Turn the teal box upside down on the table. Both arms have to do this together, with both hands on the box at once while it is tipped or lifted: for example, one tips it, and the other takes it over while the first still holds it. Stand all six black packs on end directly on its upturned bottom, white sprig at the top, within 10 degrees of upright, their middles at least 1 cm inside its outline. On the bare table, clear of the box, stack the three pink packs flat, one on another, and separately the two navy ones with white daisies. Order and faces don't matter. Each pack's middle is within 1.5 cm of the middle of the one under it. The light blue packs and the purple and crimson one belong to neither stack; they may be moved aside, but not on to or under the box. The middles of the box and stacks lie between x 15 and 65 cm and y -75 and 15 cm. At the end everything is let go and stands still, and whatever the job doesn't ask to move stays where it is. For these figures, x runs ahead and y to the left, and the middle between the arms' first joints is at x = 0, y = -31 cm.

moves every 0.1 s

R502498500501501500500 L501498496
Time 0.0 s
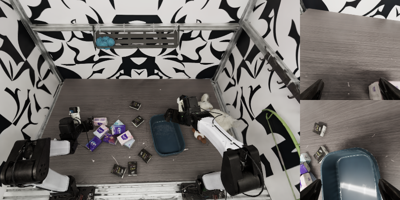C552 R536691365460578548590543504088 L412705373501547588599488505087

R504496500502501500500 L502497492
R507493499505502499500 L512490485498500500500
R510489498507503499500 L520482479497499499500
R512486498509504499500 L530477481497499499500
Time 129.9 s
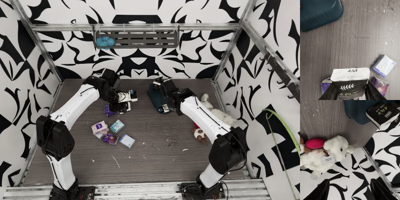C552 R552669375546570554470455584062 L475677371545588513512509401038

L554483530506497478500
L550481527506498479500
L551480528507498478500
L552479530508498477500
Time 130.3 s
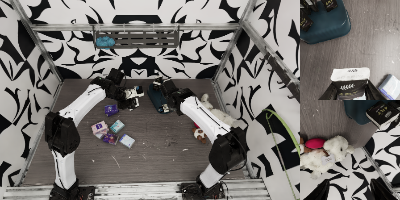C552 R552669375546570554470455584062 L486679378556581517519508402038

L545479526508498480500
L547479528508498478500
L549478529508498476500
L541479524508499479500
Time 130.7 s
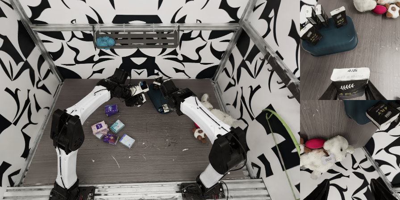C552 R552669375546570554470455584062 L496679386566571523526507404038

L542481523508499479500
L543482523508499477500
L546486525508498475500
L546490525508498474500
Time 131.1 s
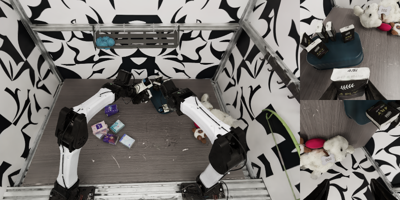C552 R552669375546570554470455584062 L505680393575559529532505405038

L544490524508497474500
L542485524509497473500
L539482523510497473500
L537481522511498473500
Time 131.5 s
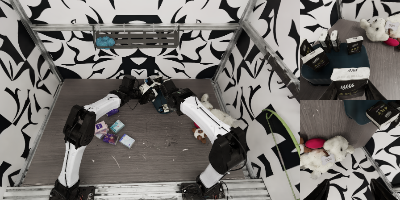C552 R552669375546570554470455584062 L513685400583544535540499408038

L533487518511498475500
L529491515511499479500
L523488508510501483500
L520486507510501487500
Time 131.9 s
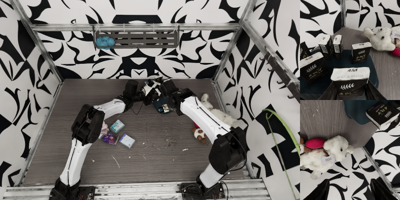C552 R552669375546570554470455584062 L519690405587531539543495410038

L518484506510501489500
L518485505510501490500
L517485504509502492500
L515482504509502492500
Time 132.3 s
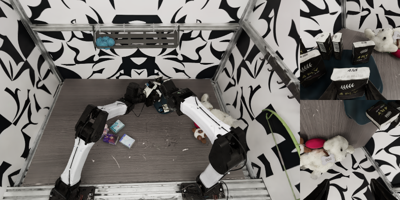C552 R552669375546570554470455584062 L521694406588527540543494410038

L514478505510501492500
L513478504510501493500
L513482503509502494500
L512484502509502495500
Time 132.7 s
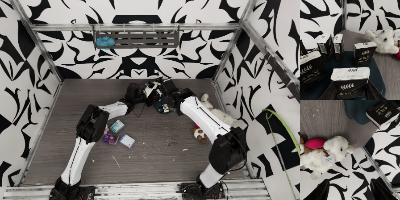C552 R552669375546570554470455584062 L521694407588525541543494410038

L511486501509502495500
L511485500508502495500
L511485500508502496500
L510485499508502496500
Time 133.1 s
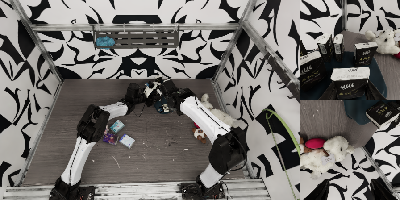C552 R552669375546570554470455584062 L522694407588524541543495410038

L510485499508502496500
L510485499507502496500
L510485499507502496500
L509486499507501496500
L507486500506501497500
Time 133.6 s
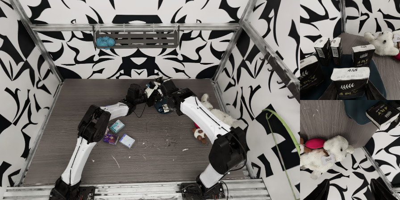C552 R552669375546570554470455584062 L524693407589521540542497409038

L504488501504500498500
L500492503
L498496503
L498499502
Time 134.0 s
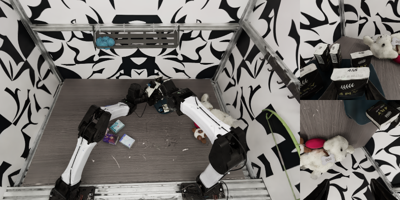C552 R552669375546570554470455584062 L525690407590518541542499409038

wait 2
L499501501501500500500
L499502501
L499505501503500500500
L500507501504500500500
L499512500504500500500
L498517500504500501500
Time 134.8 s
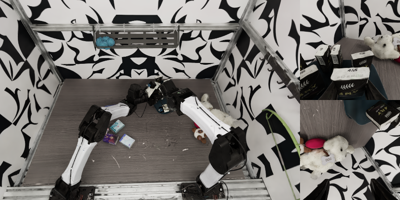C552 R552669375546570554470455584062 L525691407590516541542502409038

L498516499503500501525
L498514498501500501525
L498512498500500501515
L498512497
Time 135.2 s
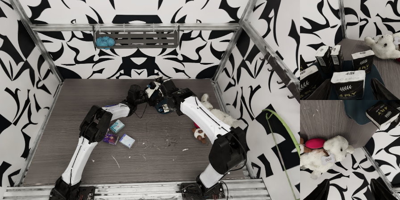C552 R552669375546570554470455584062 L525691408590514542542504409062

L498513497
L498514497
L494510496498500502500
L492503495
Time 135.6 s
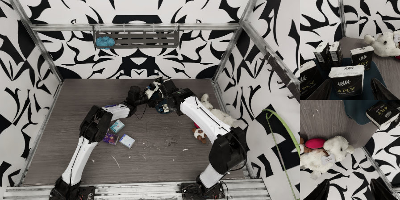C552 R552669375546570554470455584062 L525693407590515542542504409062

L481492493499499501500
L471476492500498500500
L461461494501496499500
L456447497504495497500
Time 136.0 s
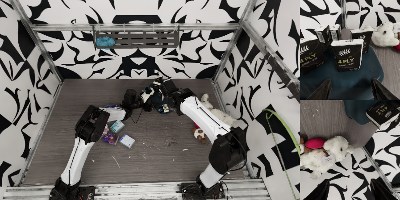C552 R552669375546570554470455584062 L516698403587522543545499411062

L462447498505496496500
L462454497504496496500
L462462496503496497500
L464467495501496498500
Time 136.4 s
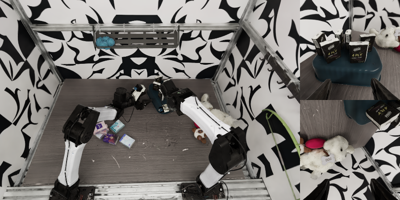C552 R552669375546570554470455584062 L505692402585522549550500413062

L462465496501496497500
L460463496502495497500
L467467496502496497500
L465468496501496497500
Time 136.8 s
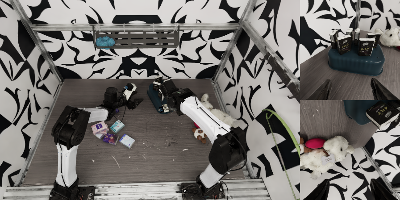C552 R552669375546570554470455584062 L491688402580523555557498418062

L463469496501495498500
L471472495500497498500
L468471495500496498500
L466474494499495498500
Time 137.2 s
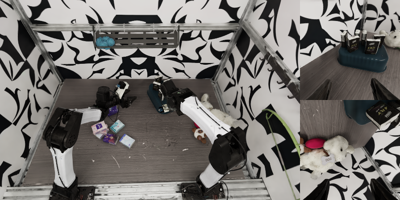C552 R552669375546570554470455584062 L480684402577522560562499421062

L461479492497494499500
L458479494496493499500
L460479495497493499500
L463481493496494499500
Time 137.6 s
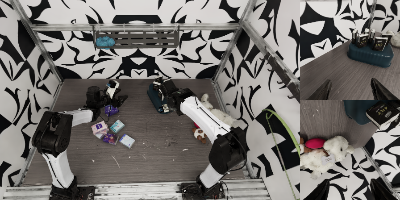C552 R552669375546570554470455584062 L469682401572524566568497427062

L465483492496494499500
L467485492496494498500
L478486492497496498500
L481487493497496498500
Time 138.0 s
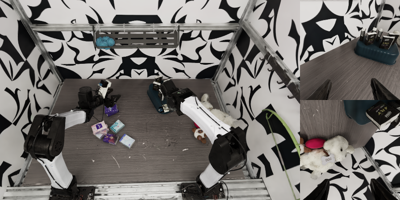C552 R552669375546570554470455584062 L458680400566526570574495433062

L483487493497496499500
L480486493497496499500
L480486494497495499500
L483487495498496498500
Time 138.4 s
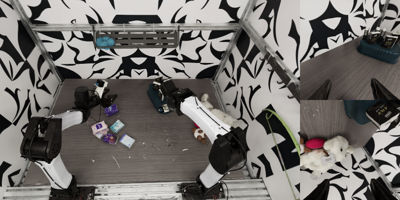C552 R552669375546570554470455584062 L453680400563528572576494436062

L486489495498496498500
L487490495497496499500
L489489495498497499500
L489487495498497499500
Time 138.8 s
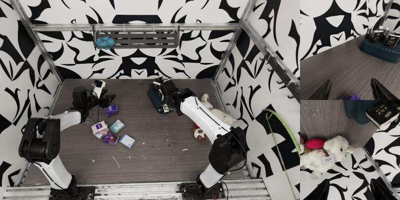C552 R552669375546570554470455584062 L450680400561529573578493438062

L488486495499496499500
L490487495499497498500
L493487495
L495488496
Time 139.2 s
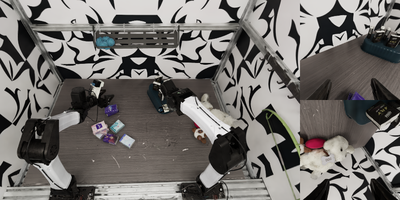C552 R552669375546570554470455584062 L448680399560530574579493439062

L496488496
L496488496
L496488496
L497489496
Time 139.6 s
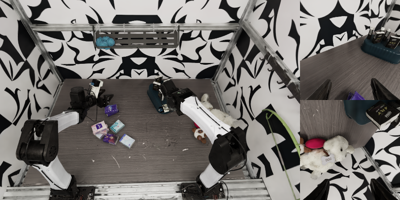C552 R552669375546570554470455584062 L447678399559529575580492440062

L499493497
L500498498
L501503499
L501502499
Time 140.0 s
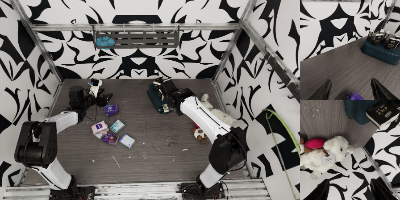C552 R552669375546570554470455584062 L447677398559529575580491441062

hold
hold
hold
hold
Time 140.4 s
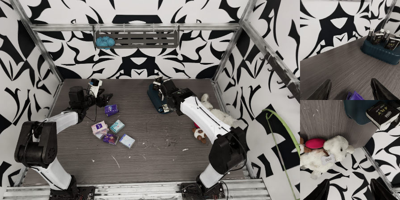C552 R552669375546570554470455584062 L447677398559529575580491441062

hold
hold
hold
hold
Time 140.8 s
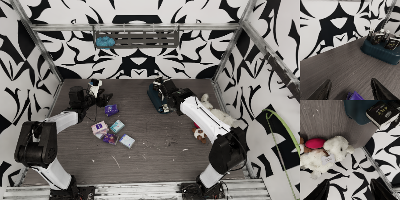C552 R552669375546570554470455584062 L447677398559529575580491441062

hold
hold
hold
hold
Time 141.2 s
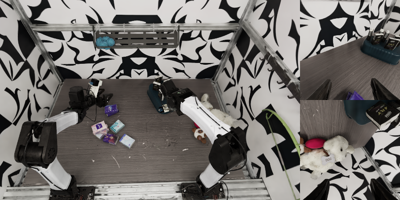C552 R552669375546570554470455584062 L447677398559529575580491440062

done
